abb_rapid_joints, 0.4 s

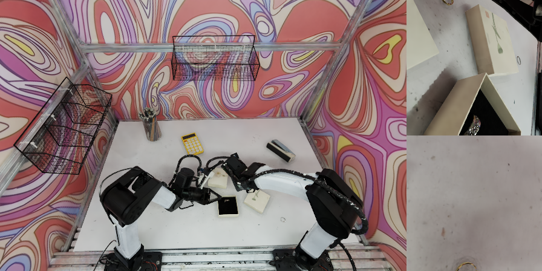R joints 43 97 57 -35 31 20, 307 -142 59, 51 -23 -83, 21 -90 38, 17. L joints -37 106 32 40 47 -33, 228 -15 44, 2 -92 -39, -49 -35 80, 0. Camera -116 48 845, 66 0 -75, -2 -100 -1
T_ROB_R: MoveAbsJ [43.2,97.3,57.2,-34.6,30.8,20.2], vmax, fine, tool0;
T_ROB_R: g_MoveTo 17.0;
T_ROB_L: MoveAbsJ [-37.0,106.4,31.8,40.0,47.1,-32.9], vmax, fine, tool0;
T_ROB_L: g_MoveTo 0.0;

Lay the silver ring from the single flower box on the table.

T_ROB_R: MoveAbsJ [43.8,81.3,48.2,-28.5,16.6,-3.1], vmax, fine, tool0;
T_ROB_R: g_MoveTo 17.8;
T_ROB_L: MoveAbsJ [-37.1,106.0,31.9,38.0,46.7,-32.9], vmax, fine, tool0;
